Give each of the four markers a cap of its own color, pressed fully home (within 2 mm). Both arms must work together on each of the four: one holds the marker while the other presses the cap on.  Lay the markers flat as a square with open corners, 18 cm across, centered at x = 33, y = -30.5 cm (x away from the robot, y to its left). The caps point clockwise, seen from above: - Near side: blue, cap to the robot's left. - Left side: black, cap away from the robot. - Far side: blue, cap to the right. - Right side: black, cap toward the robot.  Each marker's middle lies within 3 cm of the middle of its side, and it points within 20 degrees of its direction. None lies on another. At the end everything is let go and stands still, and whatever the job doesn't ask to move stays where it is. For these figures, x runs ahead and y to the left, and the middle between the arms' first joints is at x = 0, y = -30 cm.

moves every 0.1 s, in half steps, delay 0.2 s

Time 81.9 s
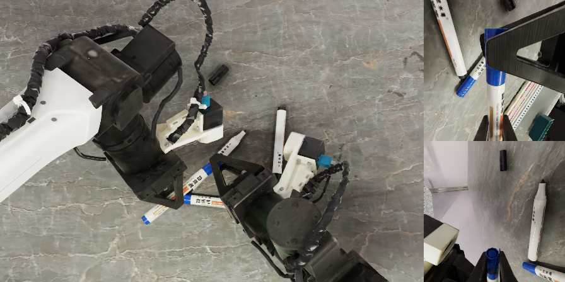C577 R499669283442541571526591468013 L485669268537581454551441437013

R421496422491450511490 L576472569529496460490
R421496420491448511490 L578472569529496458490
R421496420491448511490 L578472569529496460490
R421496420491448511490 L578472569529496460490
R421496420491448511490 L578472569529496460490
R421496420491448511490 L578472569529496458490
R421496420491448511490 L578472570529496458490
R421496420491448511490 L578472569529498458490
R421496420491448511490 L578472570529498458490
R421496420491448511490 L578472570529496458490
R435496434493458509490 L566476558524496467490
R449496448495466507490 L553482548519498473490
R461496463497476504490 L541488535514498480490
R475498477500484502490 L529492524510498487490
R495498495502496498490 L513496510501498496490
R516498512505508495490 L497502494495498505490
R513498510503508496490 L497502494497498504521
R511498509503506496490 L499500496496498503521
R511498509503506496490 L499502496496498503518
R507498505
R506498503
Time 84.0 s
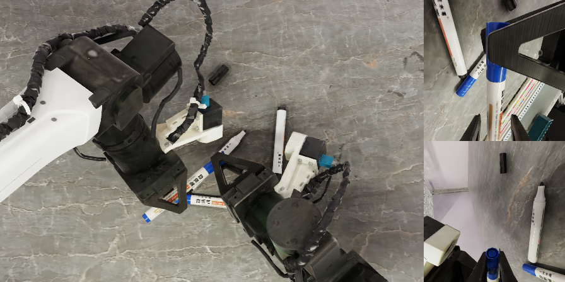C577 R500669283444541572526591468013 L485669268536581454552441438032

R504498503
R500498500502498498490 L492478513500500500500
R495498495500496500490 L486454530
R493498495 L486450534501500496500
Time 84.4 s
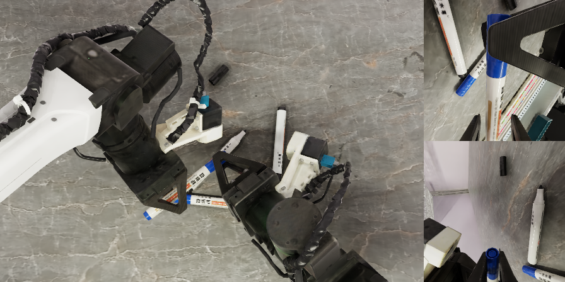C577 R500669284445541572526591469013 L485669268536581453553441439032

R513502508489504493490 L491466527
R535508524478512485490 L492494503
R555506531469520480490 L497502496498506500500
R569498531465524478490
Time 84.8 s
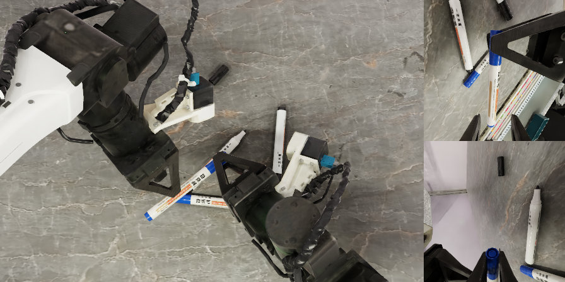C577 R502670285449548571530588463013 L483662272538581455553441439032

R578506522461526479490 L502504502
R583518515455526478490 L504504503
R581526518451528478490 L504504503
R577526520449528478490 L504504503
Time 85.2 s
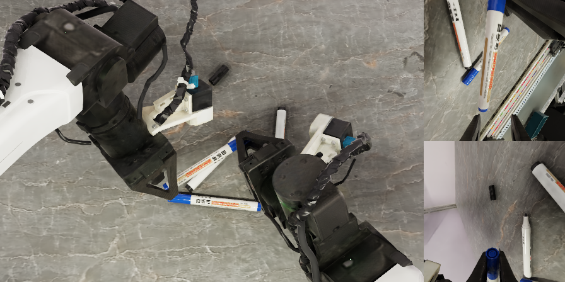C577 R512669292461560570532580449013 L483662272538581455553441439032

R560534526447528481490 L503504504
R548550526443528481490 L502504502
R529556522441528483490
R518552518444530485490
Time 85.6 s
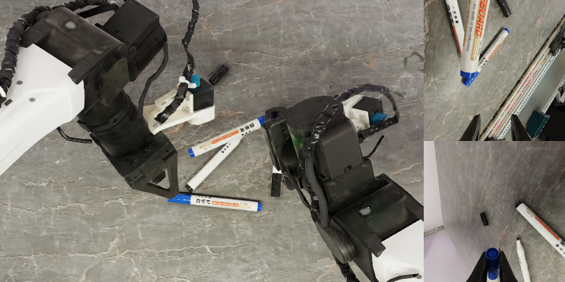C577 R520670300476576561529565430013 L483662272538581455552441438032

R512546513444530487490
R511544507444532487490
R512544500442534489490
R513544492440534490490
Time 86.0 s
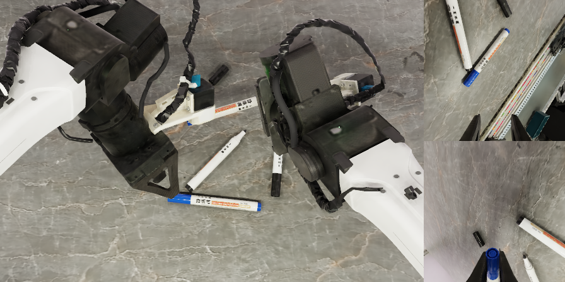C577 R518675310487589543522545413013 L483663272538581455552441438032

R512544484438536490490
R511544478436534492490
R514544466435534496490
R518544455435532496490
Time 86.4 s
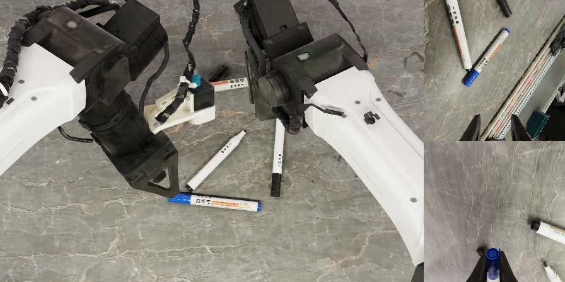C577 R517679316494596528511528405013 L483663272538581455552441438032

R521534447445526497490
R519528443457518496490
R517524441467512496490
R512524452475510497490
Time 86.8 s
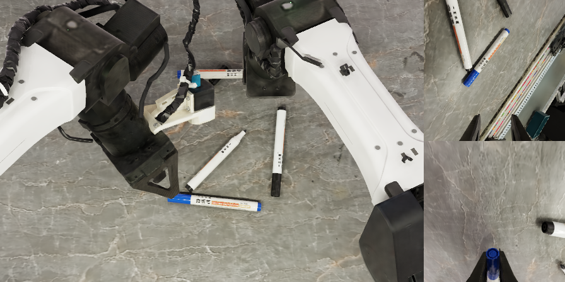C577 R517684317496599511500511401013 L483663272538581455552441438032

R509522461480508499490
R509528462479506497490
R509532462481506496490
R509532464481506496490
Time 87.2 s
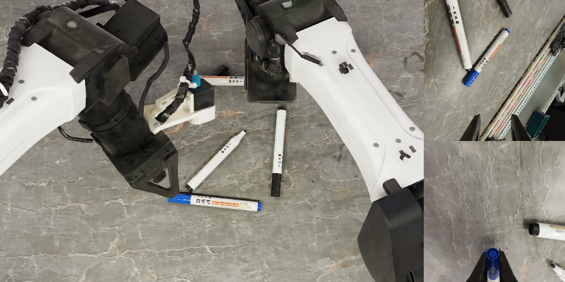C577 R518684316496600508498508400013 L483663272538581455552441438032

R509530464481506496490
R510522468484506498490
R510522468484506498490
R510520466481506496490
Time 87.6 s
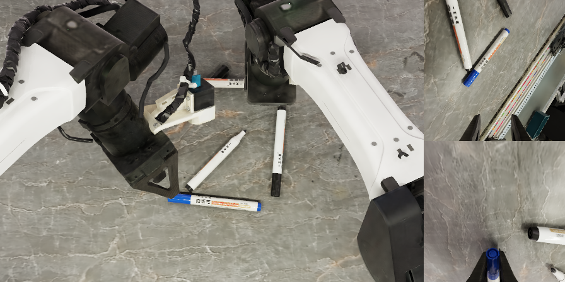C577 R518686315496600507498507400013 L483663272538581455552441438032

R510516470483504496490
R509512477488504498490
R504502485494502499490
R504502487
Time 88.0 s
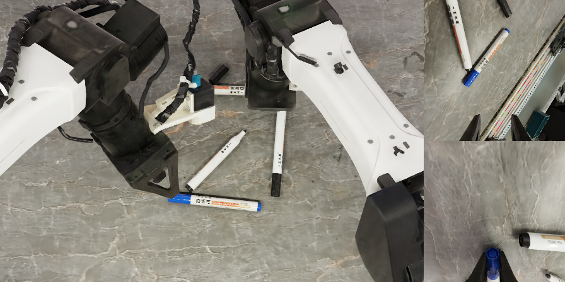C577 R518688313497600503496503400013 L483663272538581455552441438032

R504500487
R505502489494500499523
R505502489496500499523
R503500492496500499519
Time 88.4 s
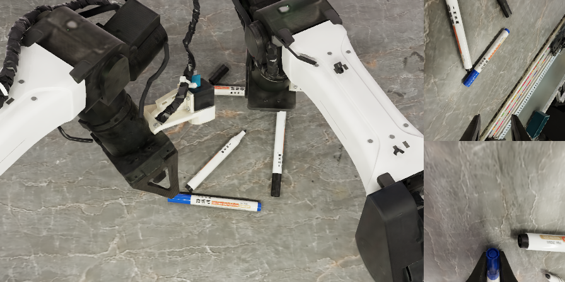C577 R519688311497600501496501400025 L483663272538581455552441438032

hold
R499498506
R499498506
R499480506 L488510502505498505500
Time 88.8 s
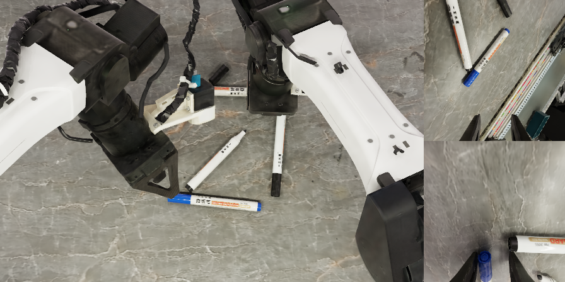C577 R519688310497600499496499400035 L483663272538581454552441438032

R499462506 L474518503511498511500
R497448506504492499500 L464526505523494519500
R494440515510484501500 L457528508534492526500
R484446520514470498500 L459516513544492529500
R477452523516456498500 L462510521550492530500
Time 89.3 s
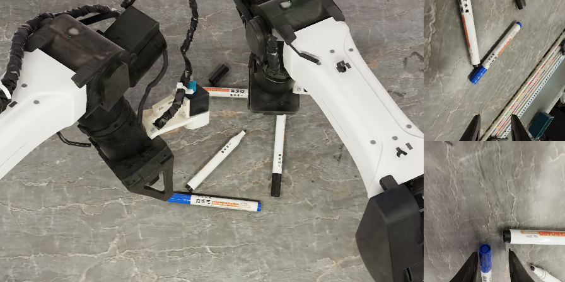C577 R519684310498600498497498400035 L478668272530586458558449437032

R468456534522448497500 L467514523551492532500
R458470536522442495500 L467520523549490534500
R454488532520438495500 L467518525547488534500
R454498534520438495500 L469516524547488532500
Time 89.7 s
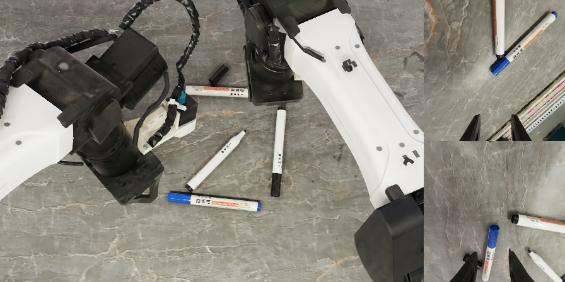C577 R515678313497600504519504402035 L473671272514597479567475430032

R458500536522438497500 L471510526539490523500
R459496542526440499500 L471508524533492518500
R458494546528438500500 L479502523525492509500
R456496546529440502500 L488496518519496504500
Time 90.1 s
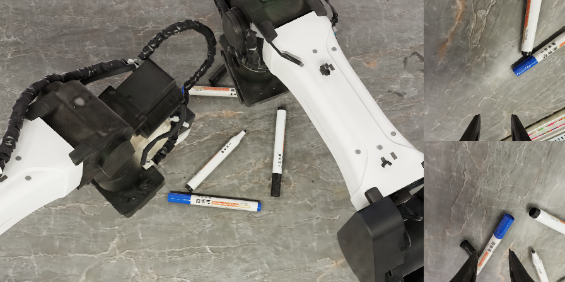C577 R511679314497600505542506409035 L470674273502600491570492429033

R463498541525454503500 L496492513514498500500
R467500539523462503500 L499490510512498498500
R468504536521466503500 L499490508512500496500
R468506532519468504500 L501490506512500496500
